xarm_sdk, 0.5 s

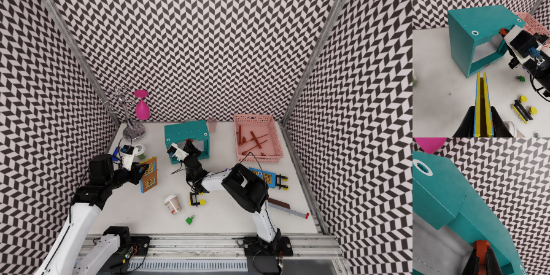R 418 46 186, 98 18 0, 10 -59 80, 9. L 265 218 227, 71 -48 -50, -43 -87 22, 14. Camera -119 -55 878, 64 1 -77, 0 -100 -1
right.set_servo_cartesian([417.9, 45.7, 186.4, 89.8, -36.8, 100.3])
right.set_gripper_position(86)
left.set_servo_cartesian([265.0, 218.2, 226.6, 156.0, -56.5, -6.1])
left.set_gripper_position(126)

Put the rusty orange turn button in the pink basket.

right.set_servo_cartesian([416.6, 46.7, 187.6, 89.9, 1.0, 100.6])
right.set_gripper_position(24)
left.set_servo_cartesian([265.0, 218.2, 226.4, 156.0, -56.5, -6.1])
left.set_gripper_position(0)
